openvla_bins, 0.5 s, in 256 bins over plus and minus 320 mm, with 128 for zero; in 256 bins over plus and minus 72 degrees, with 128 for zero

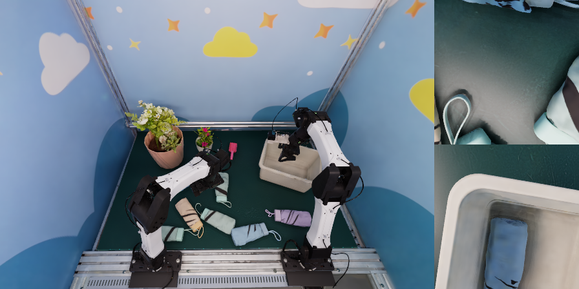R 300 40 874, -34 56 76, 22 -74 64, 76. L -54 201 860, -13 54 83, 86 -36 37, 92. Camera 898, 1 -65 -76

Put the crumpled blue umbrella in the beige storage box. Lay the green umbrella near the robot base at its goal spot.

68 134 125 137 105 120 241 88 152 99 120 88 82 254
